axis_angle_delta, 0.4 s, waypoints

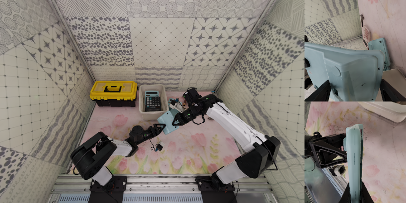R 271 -75 213, -3 56 -83, 53 -69 -49, 14. L 281 -4 139, 50 -86 -12, 20 25 -95, 77. Camera -44 60 799, 63 0 -77, 0 -100 0

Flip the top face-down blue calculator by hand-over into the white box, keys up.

right position: 0.1 0.1 0.1; rotation: 0.62 -0.78 -0.07 0.4; gripper: 0.0
left position: -1.2 1.5 -0.2; rotation: 0.11 0.96 -0.27 1.6; gripper: 9.2
